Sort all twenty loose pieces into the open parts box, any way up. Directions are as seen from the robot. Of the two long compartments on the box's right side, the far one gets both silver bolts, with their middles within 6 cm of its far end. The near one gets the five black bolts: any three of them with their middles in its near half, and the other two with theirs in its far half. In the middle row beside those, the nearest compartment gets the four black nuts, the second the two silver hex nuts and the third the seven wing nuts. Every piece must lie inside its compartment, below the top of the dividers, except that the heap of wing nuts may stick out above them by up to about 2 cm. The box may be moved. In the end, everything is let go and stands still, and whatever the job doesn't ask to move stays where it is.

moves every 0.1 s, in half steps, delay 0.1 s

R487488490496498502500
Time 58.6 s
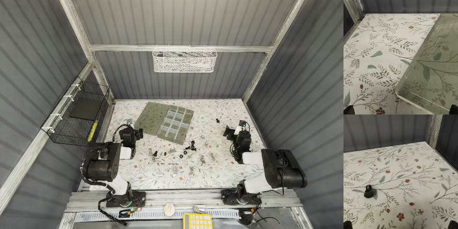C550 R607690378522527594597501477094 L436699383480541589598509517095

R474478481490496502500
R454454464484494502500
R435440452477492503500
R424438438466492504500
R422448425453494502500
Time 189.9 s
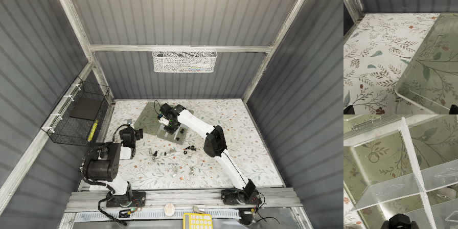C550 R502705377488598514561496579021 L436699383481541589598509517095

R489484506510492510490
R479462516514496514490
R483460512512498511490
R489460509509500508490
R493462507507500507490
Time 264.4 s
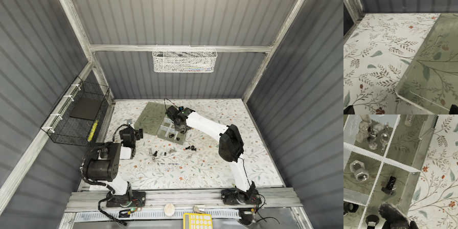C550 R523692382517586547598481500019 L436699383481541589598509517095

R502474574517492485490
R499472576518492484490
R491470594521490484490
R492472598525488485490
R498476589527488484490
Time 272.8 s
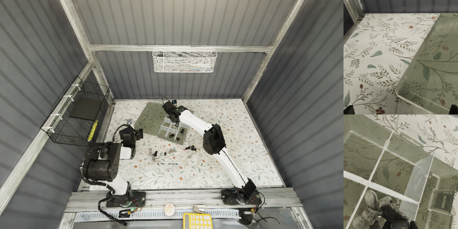C550 R520702411525573564594465504019 L436699383481541589598509517095

R498520496496498499509
R498520496
R497520494
R497520494
R497520494
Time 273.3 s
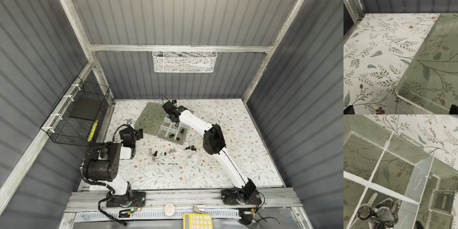C550 R520701411525573564594465503029 L436699383481541589598509517095

R503478491495504509500
R508436489493508519500
R508432460488518527500
R506444431481526532500
R512466401472528529507
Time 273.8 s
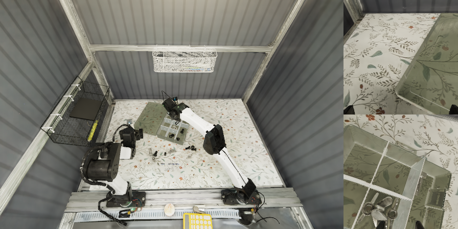C550 R520695410523574563596472498029 L436699383481541589598509517095

R516470391471530528507
R512472392474526525500
R505476391478530529507
R502486391482532533507
R501494407485528530500
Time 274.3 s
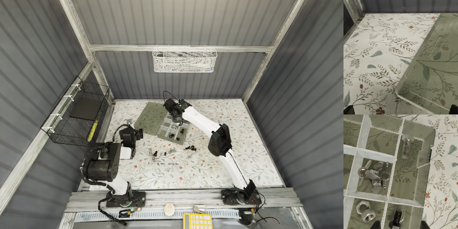C550 R523690393523584550597484483040 L436699383481541589598509517095

R501496409485528530508
R498498412487530531508
R502504405484530529500
R502506400482532527506
R501508398482532527506
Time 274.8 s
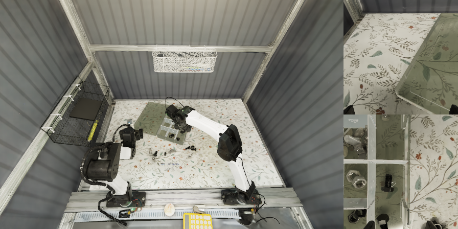C550 R526691377520589540594494466051 L436699383481541589598509517095

R505510399482532524500
R508514397481534523500
R508516397481536523500
R508518397479534522500
R509522395478536520500
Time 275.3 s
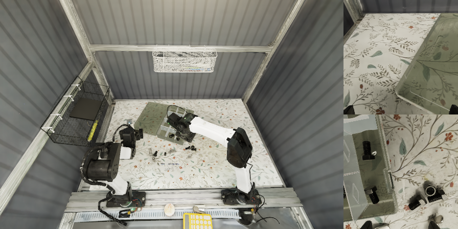C550 R527693360516594531585502448055 L436699383481541589598509517095

R509526398476536519500
R508524408478534517500
R511526419474538519500
R513526429471540519500
R512520445473532516500
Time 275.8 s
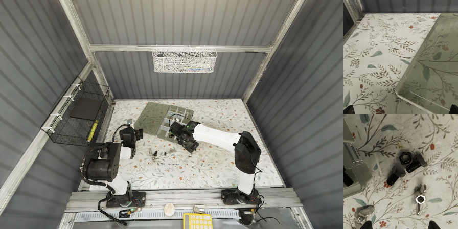C550 R529698345512597519572505431055 L436699383481541589598509517095

R509524459480522509500
R508526469486514503500
R509530473487510499500
R512528476489508497500
R512530479487506496500
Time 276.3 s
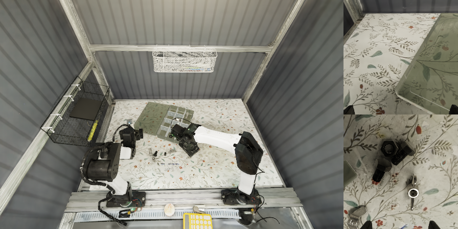C550 R529701341509599514563505423055 L436699383481541589598509517095

R514532477486504495500
R514534477487504493500
R516540474486502492500
R518540476484502490500
R518534476486500492500
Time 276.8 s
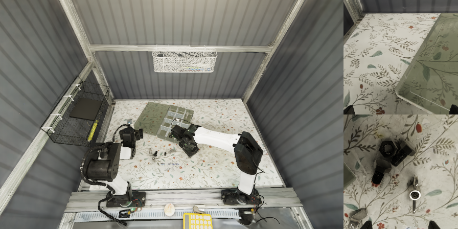C550 R529703341509599514561506421055 L436699383481541589598509517095

R515528476486500492500
R516524477486500492500
R516522477486500492500
R515522476486500492500
R515522476486500492500
R515522476486500492500
R516522477486500492500
R515522476486500492500
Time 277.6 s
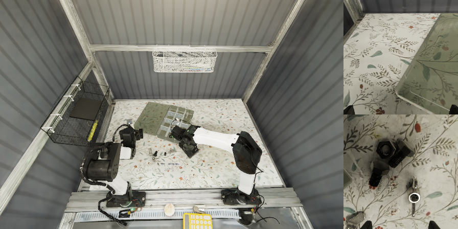C550 R529705341510599514561505421055 L436699383481541589598509517095

R516518477487500493500
R514516477489500495500
R514514477489500495500
R514514477489500495500
R512512479489500495500
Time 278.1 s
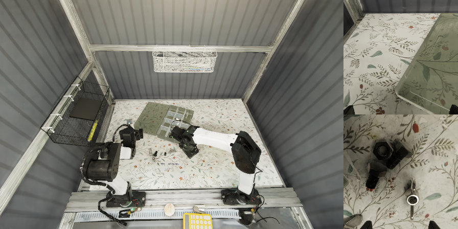C550 R530706341511599513561504420055 L436699383481541589598509517095

R512512479489498495500
R512512479489498495500
R512512479489498495500
R512512479489498495500
R512512479489498495500
R514512480489500495500
R512510484491500495500
R507506490494500497500
R506504494
R504504496
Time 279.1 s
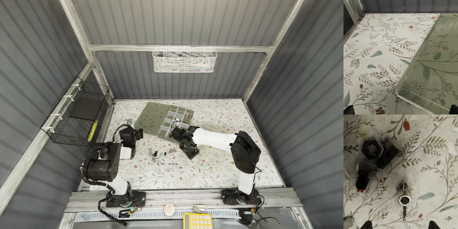C550 R531707339512599509560500420055 L436699383481541589598509517095

R504504496
R503502497
hold
R508516500499498499500
R513528504497496497500
R510526504
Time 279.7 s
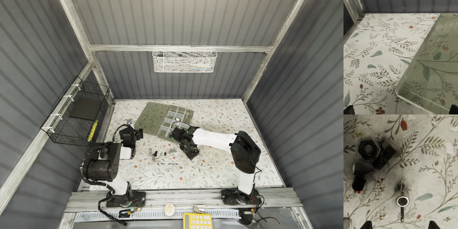C550 R532708338513599508561498421055 L436699383481541589598509517095

R504528510
R502526513
R502528513
R502526513
R499522510
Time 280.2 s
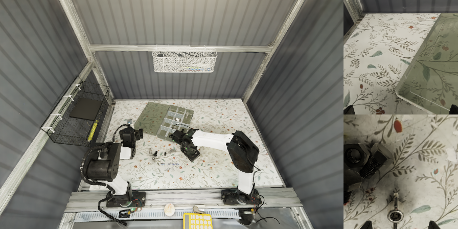C550 R533713337515599507562496422055 L436699383481541589598509517095

R497520509
R496520507502502504500
R494520506
R494518506
R494512506
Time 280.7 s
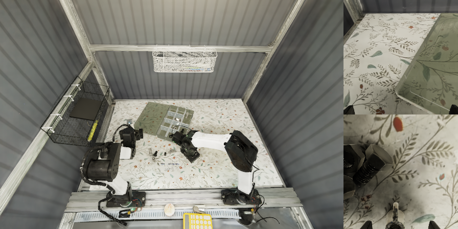C550 R533717337514599507562497422055 L436699383481541589598509517095

R496508507
R497504506
R497504506
R499504504
R499504504
R500504506
R500504506
R500504506
R499504504
R499504504
R500504503
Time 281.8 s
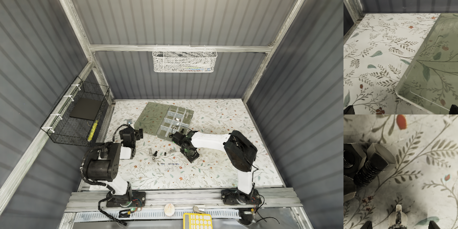C550 R532717338513599508562498422055 L436699383481541589598509517095

hold
hold
hold
hold
hold
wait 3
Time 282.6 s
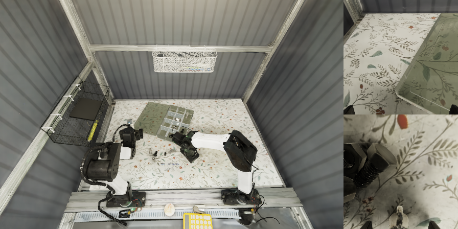C550 R532718338513599508562498422055 L436699383481541589598509517095

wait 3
R500500500501502499460
R500500500501502499460
R500498500501502501477
R500498500500500500495
R500498500501500499495
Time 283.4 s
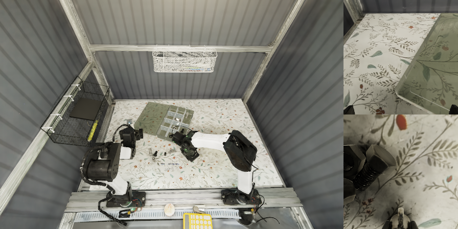C550 R532718338513599508561498421019 L436699383481541589598509517095

R500498500500500500495
R497458503504492504481
R493416504507484507490
R491382527512474511490
R487354551516468515490
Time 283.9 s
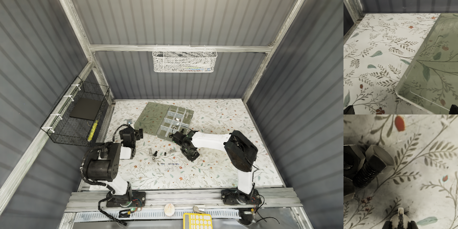C550 R533715338513599508563498423019 L436699383481541589598509517095

R479372571516464515490
R480404575510462510490
R484440557504464504490
R481456557503466503490
R482464560506466503490
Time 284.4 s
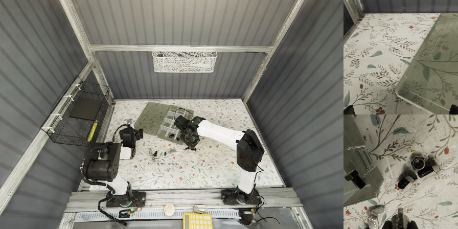C550 R529697352501599517575510434019 L436699383481541589598509517095

R478458573509466505490
R474454583514466508490
R471456588516466507490
R469460587516466507490
R468466588516466507490
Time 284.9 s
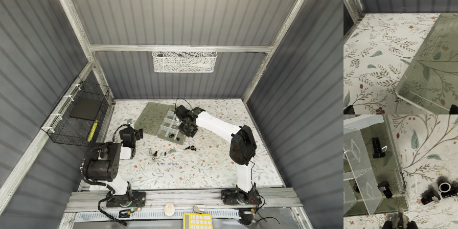C550 R525692367496598521584515447019 L436699383481541589598509517095

R468468588517466508490
R469468587517466508490
R467470590520466508490
R465470591521466507490
R465472591521466507490
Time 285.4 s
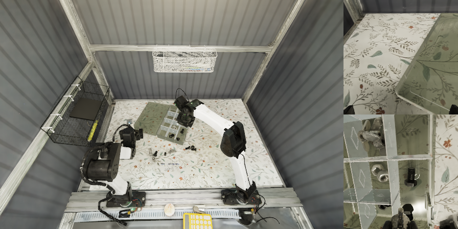C550 R521691385489596527591521463019 L436699383481541589598509517095

R465472591524468509490
R465470591529470511490
R464470590530470512490
R466466570527476512490
R466468567531470511490
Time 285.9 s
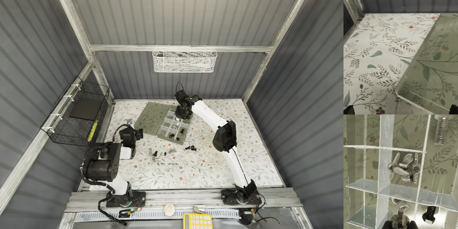C550 R517691401482592534594526479019 L436699383481541589598509517095

R470470563533468509490
R468468566534468508490
R471480553527478506490
R473488537520486505490
R474488525516490507490
